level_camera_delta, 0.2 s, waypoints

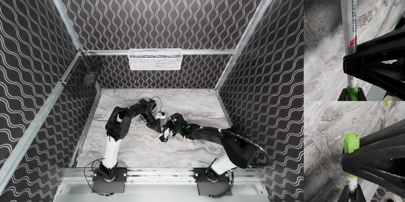R 86 815 425, -53 71 47, -55 -70 45, 9. L 46 814 393, 55 70 -46, 55 -72 -43, 14. Camera 899, 0 77 63, 100 1 0

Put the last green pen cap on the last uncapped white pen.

R501500503500501501491 L498502500503502500486
